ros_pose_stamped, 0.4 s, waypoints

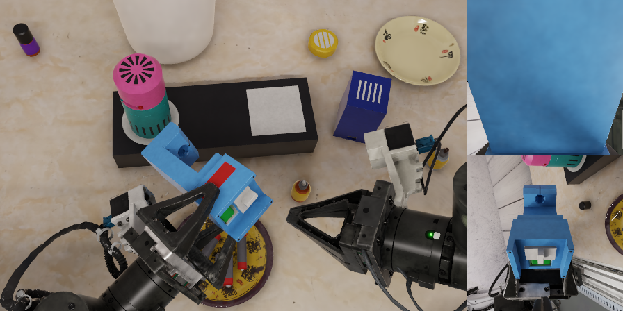R 150 -79 274, 35 83 -42, -16 -39 -91, 0. L 169 2 237, 70 -69 16, 16 38 91, 64. Camera 3 -2 745, 41 -2 -91, -1 -100 2
right_pose: {position: {x: 0.1503, y: -0.0794, z: 0.2740}, orientation: {x: -0.827, y: 0.165, z: -0.110, w: 0.526}}
right_gripper: {position: 0.0000}
left_pose: {position: {x: 0.1695, y: 0.0025, z: 0.2366}, orientation: {x: 0.538, y: 0.362, z: 0.151, w: 0.746}}
left_gripper: {position: 0.0641}

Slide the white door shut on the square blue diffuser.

right_pose: {position: {x: 0.1765, y: -0.0687, z: 0.2658}, orientation: {x: -0.825, y: 0.165, z: -0.113, w: 0.529}}
left_pose: {position: {x: 0.1700, y: 0.0025, z: 0.2368}, orientation: {x: 0.540, y: 0.360, z: 0.149, w: 0.746}}
left_gripper: {position: 0.0234}
